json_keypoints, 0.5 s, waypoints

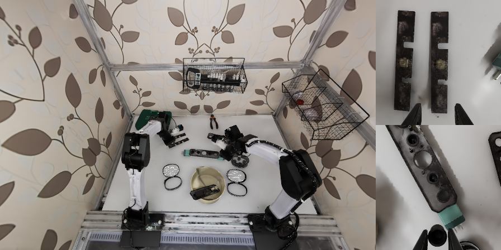R 334 -112 86, 28 34 -90, 80 -60 2, 20. L 451 196 53, 18 -25 -95, -87 -50 -3, 37. Camera -145 48 887, 66 4 -75, 1 -100 -4
{"right": {"points": [300.9, -151.9, 194.0, 318.5, -99.5, 85.6, 350.4, -123.6, 86.5]}, "left": {"points": [429.1, 226.7, 167.5, 425.9, 182.1, 52.6, 475.2, 210.4, 54.2]}}

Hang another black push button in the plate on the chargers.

{"right": {"points": [344.0, -139.9, 177.7, 344.7, -83.1, 70.4, 379.4, -94.8, 70.7]}, "left": {"points": [429.1, 226.5, 167.5, 425.3, 181.6, 52.6, 475.6, 210.4, 54.3]}}
